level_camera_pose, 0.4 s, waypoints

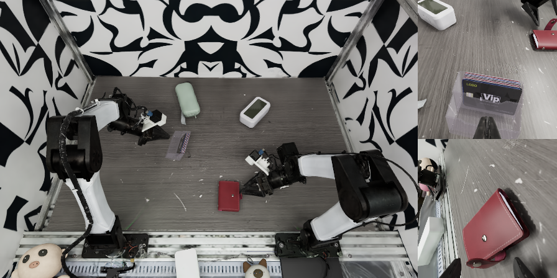R 137 792 272, -86 48 -14, 32 75 58, 49. L -150 740 452, 86 50 -2, -1 -2 -100, 0. Camera 839, 1 86 51, 100 -1 0
R534698318414548486532575558049 L462685363586550498499498400000

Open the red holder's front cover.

R534699319411541481536590524050
